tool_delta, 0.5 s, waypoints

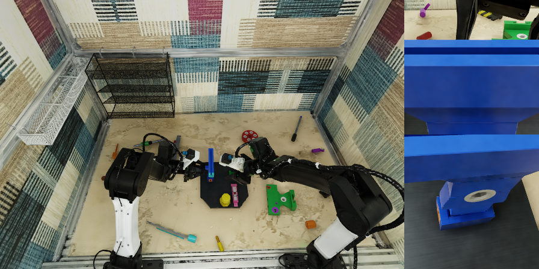R 99 776 475, -68 67 28, 21 -19 96, 53. L 7 792 495, 99 14 -1, -2 1 -100, 23. Camera 872, -1 76 65, 100 1 0

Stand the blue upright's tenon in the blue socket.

R500500500500500500501 L493499500501500499485
